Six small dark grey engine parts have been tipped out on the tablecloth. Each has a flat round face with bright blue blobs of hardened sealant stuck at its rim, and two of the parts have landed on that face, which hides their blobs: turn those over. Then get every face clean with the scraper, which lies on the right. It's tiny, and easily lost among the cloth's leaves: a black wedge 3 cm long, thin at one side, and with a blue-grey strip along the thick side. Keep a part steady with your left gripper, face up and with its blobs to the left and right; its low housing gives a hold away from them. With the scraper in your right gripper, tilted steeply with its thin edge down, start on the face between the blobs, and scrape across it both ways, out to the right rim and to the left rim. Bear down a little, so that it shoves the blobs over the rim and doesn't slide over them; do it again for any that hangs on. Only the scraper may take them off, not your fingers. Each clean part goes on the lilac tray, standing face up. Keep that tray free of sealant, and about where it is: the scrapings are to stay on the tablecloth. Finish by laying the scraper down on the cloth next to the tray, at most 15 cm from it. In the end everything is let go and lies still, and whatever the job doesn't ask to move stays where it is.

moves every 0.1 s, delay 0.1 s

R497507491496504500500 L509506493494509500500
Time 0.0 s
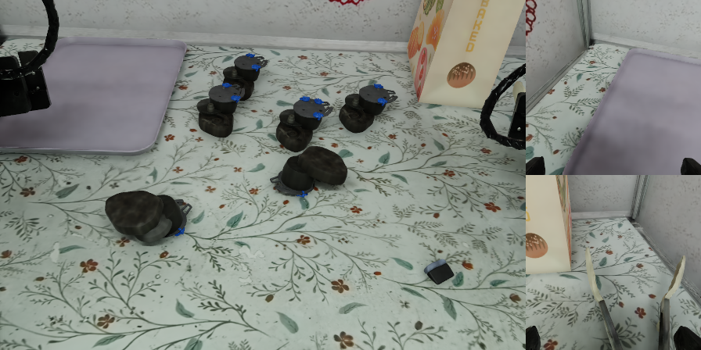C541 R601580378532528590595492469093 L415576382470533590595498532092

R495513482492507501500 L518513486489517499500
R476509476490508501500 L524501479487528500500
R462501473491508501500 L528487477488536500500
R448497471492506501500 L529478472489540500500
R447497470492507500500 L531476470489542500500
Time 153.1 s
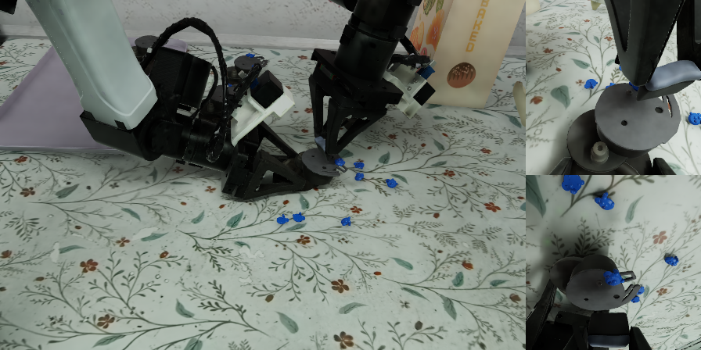C541 R523584363475596489537499407028 L515599368594534504507492401054

R505520502502504494490 L500499500504500501490
R506526497500503490490 L500499500504500501490
R509524494498502488490 L500499500504500501490
R512524490495501487490 L500499500504500501490
R512520491497500486490 L496512495499499503490
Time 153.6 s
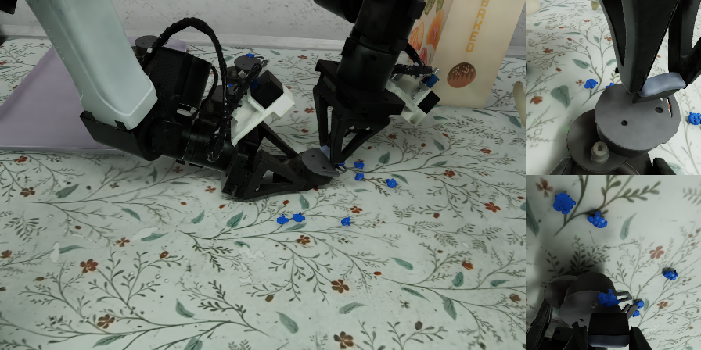C541 R525587363479597491534498406028 L515599368594534504507492401054

R513516493498500484490 L492526489494499506490
R524513491498500483490 L491529488492498508490
R534510488497500484490 L490532489491497508490
R539513486494500482490 L487540485488496511490
R544517483492501479490 L483547482485495514490
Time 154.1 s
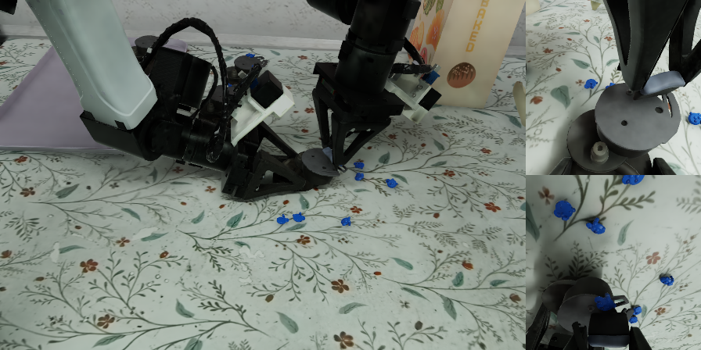C541 R527587362485599492536498407028 L515599368594534504507492401054

R559520478488501471490 L478559477480493518490
R579523471484501462490 L472570472476491521490
R587519467482501458490 L467576469473489524490
R582513467482499460490 L463583465470488526490
R561504476486497469490 L462585463469488527490
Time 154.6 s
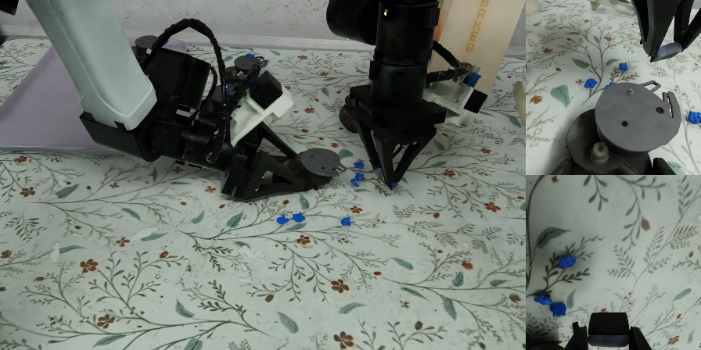C541 R546591356513597480530477407028 L515600368594534504507492401054

R548500480489496475490 L460587461468488528490
R536501484491497480490 L469565475476489522490
R528503486491497484490 L478543489485491516490
R494493511503497507490 L488527494491495510490
R464484534513497529490 L497508499499499504490
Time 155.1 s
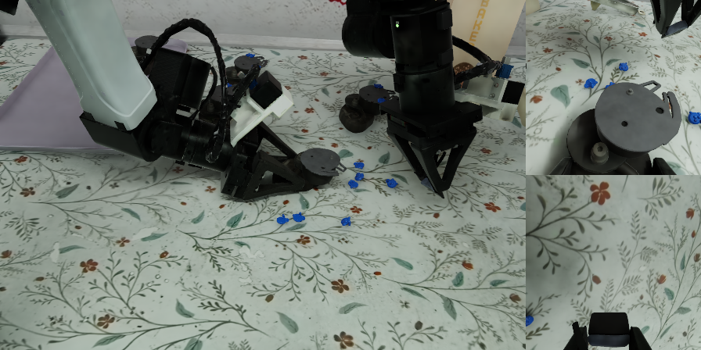C541 R555589353526594476528469409028 L515600368594534504507491401054

R450478546516499541490 L501486500505502500490
R444474550517500545490 L505464501511506495490
R460484534510499531490 L495461494506505498490
R474495517504498517490 L486457488502504500490
R484500507501498508490 L488453496508502498490
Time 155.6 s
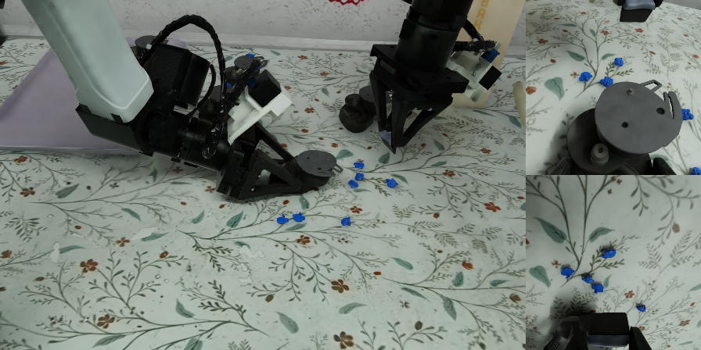C541 R541582367485599493534498406028 L512599364592539500508481402054

R490500505501499504490 L495447511516501496490
R493501505 L504448521522501493490
R495501505 L508449526525502491490
R496502504 L510449528527502490490
R497503503 L510449528527502490490
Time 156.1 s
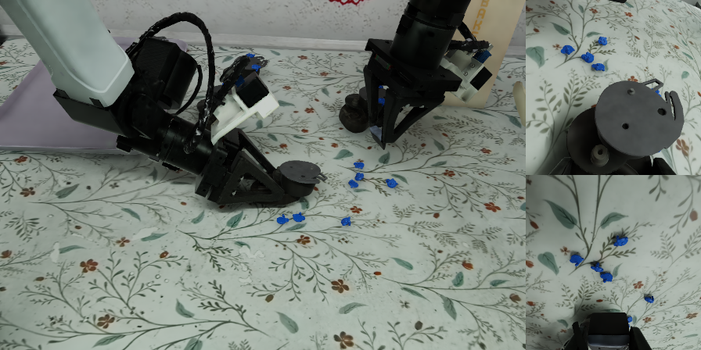C541 R540581368481598494535501406028 L508598360590544496510472405054

R499504501 L510449528527502490490
R500504500 L510449528527502490490
R501504499 L511450529527502490490
R501503499 L511451529528502489490
L512452529528502489490
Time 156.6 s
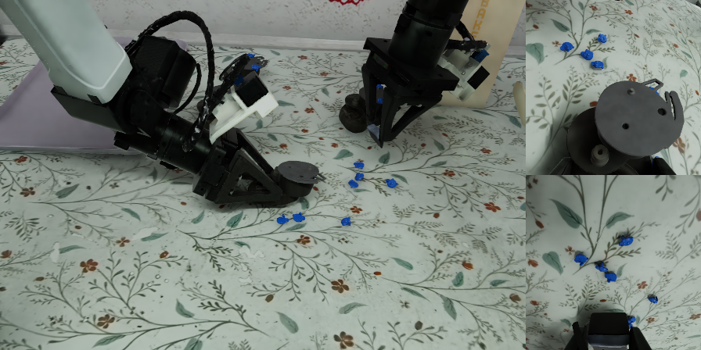C541 R539582368481598494535501406028 L507597359589545497510472405054

L512456528526502489490
L512464524523502490490
L510475518518502491490
L507483513514501493490
L506486510512501494490
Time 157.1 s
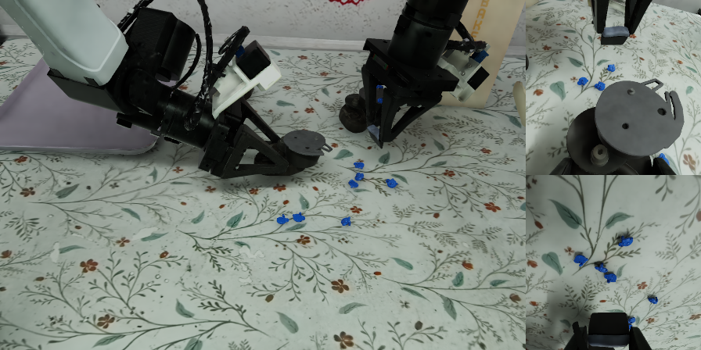C541 R539582368481598494535501406028 L509590365591541502509485402054

L505487508510501494490
L505489507509501495490
L504491505507501496490
L503494503505501497490
L502496502503501498490
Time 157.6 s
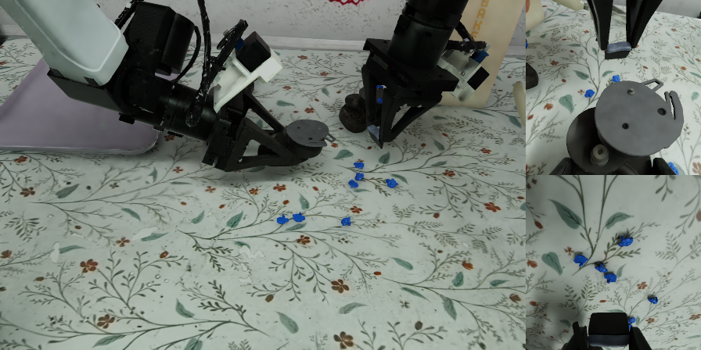C541 R539582368481598494535501406028 L510587366593537504507492401054

L501499501
hold
L500502501
L500503500
L500503500
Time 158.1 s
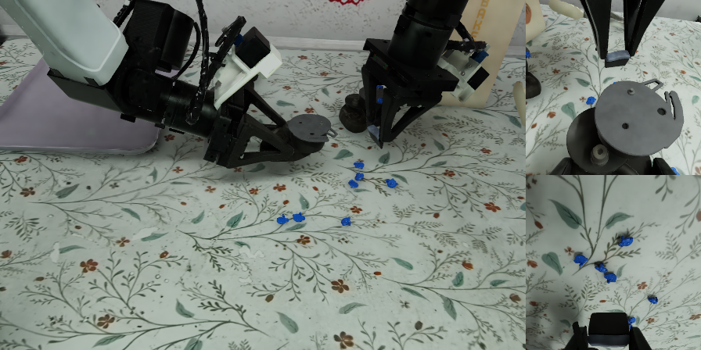C541 R539582368481598494535501406028 L511586367594535504506494400054

L500503500
L500503500
L500503500
L500503500
L500503500
R506495498500500496490 L495495505499494501490
R512488496501500492490 L490487511499489501490
R519493501507500485490 L476475522499480501490
R523497507514500479490 L462463534501472501490
R527501508519499473490 L447462549503466500490
R531502508521499470490 L438469558505463500490
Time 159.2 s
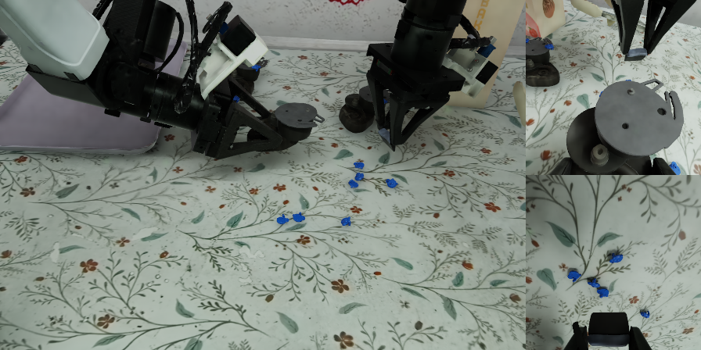C541 R544584367499600497537498407028 L502580372591536519524490403054

R532499510524498469490 L432489562502461502490
R533497512525498468490 L429505561498460503490
R533501511525498467490 L428503562499460503490
R533505511524497466490 L428498564502460502490
R533504510524497466490 L426495566503459503490
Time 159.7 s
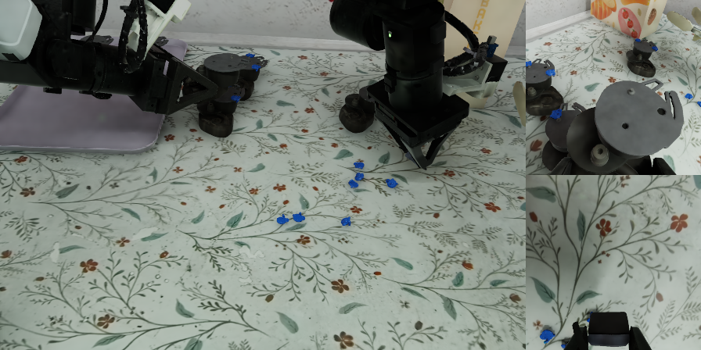C541 R553590365532594514542499409028 L480579390577538550558487420054

R532502511524496467490 L424489569505458503490
R529504510523496469490 L420480573509457503490
R527505509522496471490 L417474574511456504490
R521507508519496476490 L429487561512456504490
R517508508517497480490 L443500547512456504490
